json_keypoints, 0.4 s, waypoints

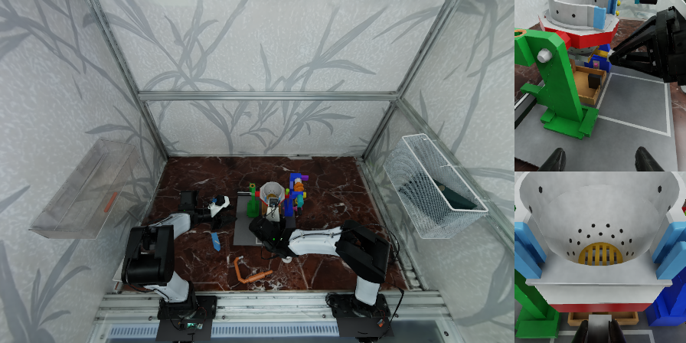R 328 -5 99, 91 -5 -42, -6 -100 0, 15. L 315 159 115, 26 -91 -34, -96 -27 0, 51. Camera -111 61 894, 64 -1 -77, -1 -100 0
{"right": {"points": [218.9, 1.1, 149.8, 328.6, 12.7, 99.4, 326.6, -22.6, 99.3]}, "left": {"points": [284.2, 267.8, 155.4, 280.8, 149.4, 115.0, 348.8, 168.5, 115.3]}}

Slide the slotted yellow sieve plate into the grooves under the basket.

{"right": {"points": [220.8, 2.2, 148.5, 332.3, 30.8, 99.9, 328.1, -38.8, 99.3]}, "left": {"points": [284.3, 268.0, 155.2, 274.9, 148.0, 115.1, 354.6, 170.3, 115.0]}}
